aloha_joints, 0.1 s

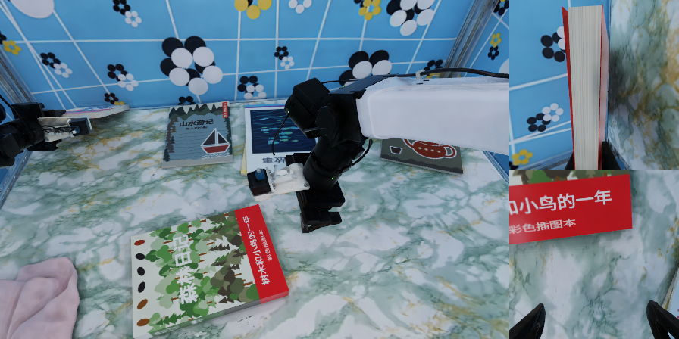R joints 28 112 82 -51 -11 -68, 339 -92 65, 6 24 -97, 99 9 8, 93. L joints 18 134 91 19 26 98, 617 425 93, 91 -17 -39, -39 2 -92, 18. Camera 21 3 542, 65 -2 -76, -7 -100 -3
[0.319, 2.340, 1.583, 0.329, 0.455, 1.710, 0.20, 0.487, 1.946, 1.426, -0.892, -0.188, -1.181, 1.00]

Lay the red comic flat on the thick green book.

[0.318, 2.340, 1.577, 0.360, 0.447, 1.731, 0.00, 0.370, 1.865, 1.273, -0.591, -0.366, -1.219, 1.00]
